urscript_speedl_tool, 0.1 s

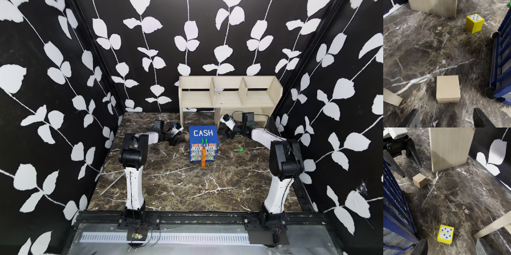R 188 753 612, -76 49 43, 46 -6 88, 54. L -62 843 614, 80 51 32, 37 0 -93, 58. Camera 883, 1 77 64, 100 -1 0

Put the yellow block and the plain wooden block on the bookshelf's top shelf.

speedl(in_tool([-0.090, 0.006, 0.045, 0.07, -0.05, 0.03]), a=5) # right
rq_move(106) # right
speedl(in_tool([0.000, 0.000, 0.000, 0.00, 0.00, 0.00]), a=5) # left
rq_move(97) # left
